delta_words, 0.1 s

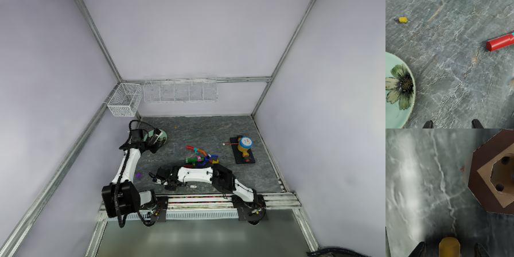R -163 870 208, -28 96 2, 8 0 100, 40. L -234 713 434, 46 70 55, 77 0 -64, 29. Camera 889, -1 78 62, 100 1 0

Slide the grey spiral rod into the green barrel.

R up 3 close 40 L right 5 away 15 ccw 4 tipright 4 open 1
